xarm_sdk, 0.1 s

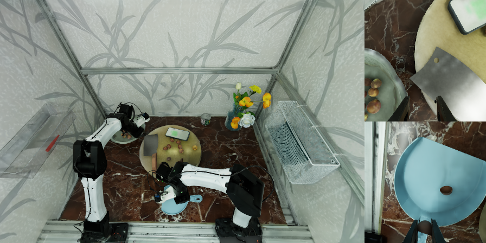R 122 -45 75, -8 1 -100, 97 24 -7, 20. L 497 181 113, 31 -36 -88, -73 -69 2, 35. Camera -112 -62 888, 67 -1 -75, -3 -100 -2
right.set_servo_cartesian([122.3, -44.6, 75.0, -175.8, -1.8, 103.9])
right.set_gripper_position(174)
left.set_servo_cartesian([496.6, 180.6, 112.8, 178.5, -28.1, -45.9])
left.set_gripper_position(306)

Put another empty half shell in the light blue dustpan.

right.set_servo_cartesian([108.6, -25.4, 55.0, -179.3, -7.1, 102.6])
right.set_gripper_position(142)
left.set_servo_cartesian([472.1, 140.2, 137.1, 179.5, -30.1, -53.8])
left.set_gripper_position(302)
